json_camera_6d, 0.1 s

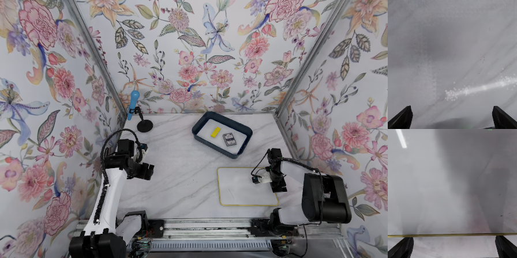R 442 290 885, 32 57 76, -2 -79 61, 92. L -245 200 776, 8 34 94, 97 17 -15, 92. Camera 886, -1 -64 -77
{"right": {"position": [0.442, 0.290, 0.885], "rotation": [-0.948, 0.210, 0.239, -0.022, -0.793, 0.609], "gripper": 0.092}, "left": {"position": [-0.245, 0.200, 0.776], "rotation": [0.208, -0.924, 0.321, 0.975, 0.168, -0.147], "gripper": 0.092}}

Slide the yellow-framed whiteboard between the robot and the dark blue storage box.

{"right": {"position": [0.394, 0.295, 0.885], "rotation": [-0.966, 0.170, 0.196, -0.009, -0.778, 0.629], "gripper": 0.093}, "left": {"position": [-0.245, 0.200, 0.776], "rotation": [0.207, -0.924, 0.320, 0.975, 0.167, -0.149], "gripper": 0.092}}
